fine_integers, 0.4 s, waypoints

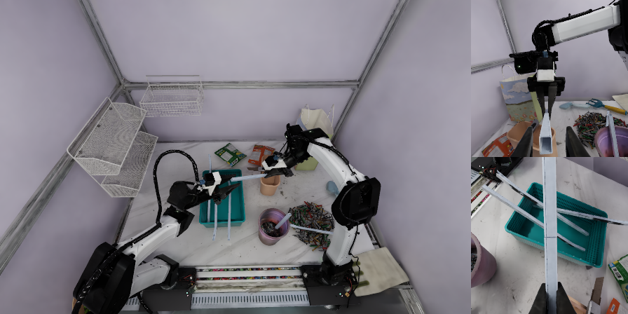R 318 -80 237, -15 74 -65, 91 37 21, 9. L 246 51 309, 32 -93 17, -91 -35 -22, 28. Camera -127 53 877, 65 -1 -76, -2 -100 0
31825,-7973,23714,-12660,-20776,-8180,939,24614,5055,30867,12275,-11035,17081,2774

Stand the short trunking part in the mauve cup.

31825,-7973,23714,-12740,-20907,-8190,752,25014,5047,30867,12351,-10933,17073,796
